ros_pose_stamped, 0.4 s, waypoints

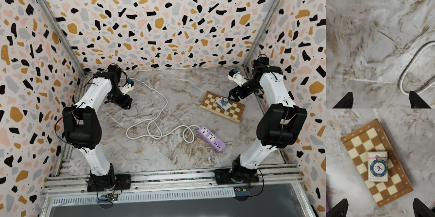R 371 -356 166, 32 18 -93, 51 -86 1, 88. L 370 242 128, 13 -9 -99, -55 -83 0, 72. Camera -155 40 879, 54 -1 -84, -5 -100 -2
right_pose: {position: {x: 0.3715, y: -0.3562, z: 0.1660}, orientation: {x: -0.947, y: -0.264, z: -0.179, w: 0.043}}
right_gripper: {position: 0.0877}
left_pose: {position: {x: 0.3701, y: 0.2418, z: 0.1279}, orientation: {x: 0.954, y: -0.288, z: 0.077, w: 0.023}}
left_gripper: {position: 0.0723}

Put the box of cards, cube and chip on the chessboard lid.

right_pose: {position: {x: 0.3665, y: -0.3537, z: 0.1713}, orientation: {x: -0.944, y: -0.273, z: -0.179, w: 0.052}}
right_gripper: {position: 0.0884}
left_pose: {position: {x: 0.3702, y: 0.2418, z: 0.1286}, orientation: {x: 0.955, y: -0.287, z: 0.075, w: 0.022}}
left_gripper: {position: 0.0725}
